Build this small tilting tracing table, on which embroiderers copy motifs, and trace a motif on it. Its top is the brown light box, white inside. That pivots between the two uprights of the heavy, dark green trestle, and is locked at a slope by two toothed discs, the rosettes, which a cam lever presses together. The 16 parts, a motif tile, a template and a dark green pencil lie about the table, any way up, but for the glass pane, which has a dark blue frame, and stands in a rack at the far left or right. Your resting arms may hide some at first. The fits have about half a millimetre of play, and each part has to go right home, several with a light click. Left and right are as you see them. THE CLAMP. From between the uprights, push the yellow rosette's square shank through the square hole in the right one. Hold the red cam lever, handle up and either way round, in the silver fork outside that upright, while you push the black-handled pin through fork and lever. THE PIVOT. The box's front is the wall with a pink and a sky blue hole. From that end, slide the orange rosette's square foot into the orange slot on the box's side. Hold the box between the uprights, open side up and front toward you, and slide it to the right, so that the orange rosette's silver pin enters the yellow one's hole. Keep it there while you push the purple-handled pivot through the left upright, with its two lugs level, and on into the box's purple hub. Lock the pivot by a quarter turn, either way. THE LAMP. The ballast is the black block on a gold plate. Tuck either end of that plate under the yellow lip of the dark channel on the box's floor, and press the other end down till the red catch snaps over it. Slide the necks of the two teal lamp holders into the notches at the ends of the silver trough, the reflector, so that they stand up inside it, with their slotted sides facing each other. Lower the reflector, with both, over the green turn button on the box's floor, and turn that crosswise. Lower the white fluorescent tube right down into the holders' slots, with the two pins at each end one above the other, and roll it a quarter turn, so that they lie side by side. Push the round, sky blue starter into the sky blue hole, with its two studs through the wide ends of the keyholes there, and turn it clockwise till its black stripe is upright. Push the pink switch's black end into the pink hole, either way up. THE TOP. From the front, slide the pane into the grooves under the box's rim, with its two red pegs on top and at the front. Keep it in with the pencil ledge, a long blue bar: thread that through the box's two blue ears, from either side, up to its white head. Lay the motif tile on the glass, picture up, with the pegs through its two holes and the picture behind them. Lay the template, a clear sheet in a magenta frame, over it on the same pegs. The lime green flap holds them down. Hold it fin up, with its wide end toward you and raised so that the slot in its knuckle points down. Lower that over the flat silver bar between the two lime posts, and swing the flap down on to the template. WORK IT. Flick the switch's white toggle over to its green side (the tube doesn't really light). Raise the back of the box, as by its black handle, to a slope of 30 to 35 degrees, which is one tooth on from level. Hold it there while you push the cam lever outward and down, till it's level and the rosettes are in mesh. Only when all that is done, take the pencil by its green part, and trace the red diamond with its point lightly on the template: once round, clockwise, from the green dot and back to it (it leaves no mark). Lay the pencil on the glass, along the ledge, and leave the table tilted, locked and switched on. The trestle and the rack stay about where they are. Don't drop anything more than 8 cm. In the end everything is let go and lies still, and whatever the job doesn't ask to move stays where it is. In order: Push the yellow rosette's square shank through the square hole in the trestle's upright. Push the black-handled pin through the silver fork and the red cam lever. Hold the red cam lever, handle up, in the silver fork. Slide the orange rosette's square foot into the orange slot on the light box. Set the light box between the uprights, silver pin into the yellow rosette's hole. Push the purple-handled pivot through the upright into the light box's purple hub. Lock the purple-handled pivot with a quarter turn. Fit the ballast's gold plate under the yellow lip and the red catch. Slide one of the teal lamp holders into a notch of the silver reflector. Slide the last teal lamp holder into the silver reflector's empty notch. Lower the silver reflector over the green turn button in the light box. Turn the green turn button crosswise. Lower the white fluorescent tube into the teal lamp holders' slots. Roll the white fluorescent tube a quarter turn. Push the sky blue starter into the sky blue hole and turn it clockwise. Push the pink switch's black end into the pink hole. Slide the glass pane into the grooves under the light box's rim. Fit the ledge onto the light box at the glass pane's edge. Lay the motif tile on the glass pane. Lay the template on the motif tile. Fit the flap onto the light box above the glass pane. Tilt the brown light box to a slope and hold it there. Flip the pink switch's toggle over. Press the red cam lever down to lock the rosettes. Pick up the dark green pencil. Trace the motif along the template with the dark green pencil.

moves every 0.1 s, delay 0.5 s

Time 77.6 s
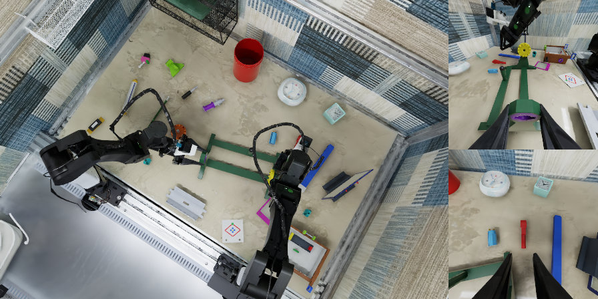C580 R560776296533572560589498454034 L482772291592528473472499404042

R505492510506500498500
R504493508505500498500
R502495506503500499500
R501497504
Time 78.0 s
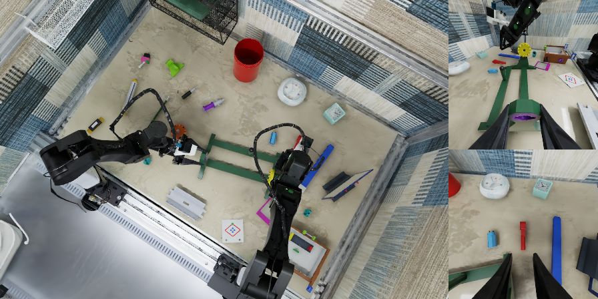C580 R561775297534571562588499453034 L482772291592528473472499404042

R500498502
hold
hold
L499500501
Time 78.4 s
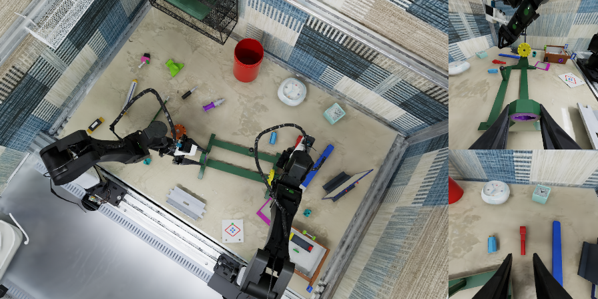C580 R563774299535567565588500453034 L482772291592528473472499404042

L498500501
L495500503
L492500504500501500490
L489500506
L485500506
L483500509501501500490
L481500511
L480501512501499500490
